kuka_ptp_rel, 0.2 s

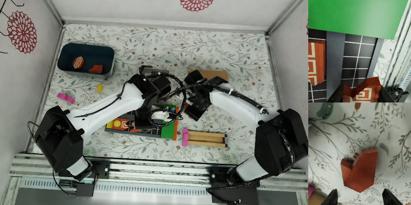R joints 30 104 67 -56 1 -22, 267 -148 40, 0 -3 -100, 80 -60 2, 64. L joints -46 104 80 -75 12 37, 178 70 106, -24 -2 -97, -96 -11 25, 45. Camera 25 37 800, 34 0 -94, 5 -100 2

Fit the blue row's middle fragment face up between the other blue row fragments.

R: PTP_REL {A1 0.03, A2 -0.01, A3 -0.14, A4 0.17, A5 0.07, A6 0.04}
R: GRIP(64.3)
L: PTP_REL {A1 -1.20, A2 -1.61, A3 -2.82, A4 2.14, A5 -1.29, A6 2.08}
L: GRIP(30.0)
